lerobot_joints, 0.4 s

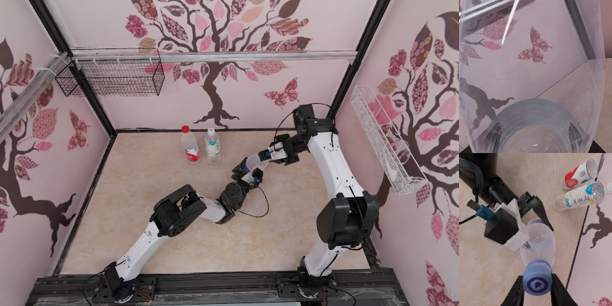R joints 4 97 100 -72 -28 -108, 367 -202 246, 28 49 -82, 83 31 47, 30. L joints -55 143 80 71 -28 34, 422 -147 122, 89 -43 14, -31 -81 -49, 67. Camera -141 -46 881, 64 -1 -77, -2 -100 -1
{"right_j1.pos": 3.8, "right_j2.pos": 97.0, "right_j3.pos": 99.7, "right_j4.pos": -72.2, "right_j5.pos": -28.5, "right_j6.pos": -107.7, "right_grip.pos": 32, "left_j1.pos": -54.8, "left_j2.pos": 142.8, "left_j3.pos": 79.9, "left_j4.pos": 71.2, "left_j5.pos": -28.5, "left_j6.pos": 33.7, "left_grip.pos": 72}

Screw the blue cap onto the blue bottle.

{"right_j1.pos": 4.7, "right_j2.pos": 96.9, "right_j3.pos": 96.2, "right_j4.pos": -67.3, "right_j5.pos": -28.3, "right_j6.pos": -102.7, "right_grip.pos": 21, "left_j1.pos": -54.7, "left_j2.pos": 142.7, "left_j3.pos": 79.6, "left_j4.pos": 71.5, "left_j5.pos": -27.7, "left_j6.pos": 33.6, "left_grip.pos": 63}
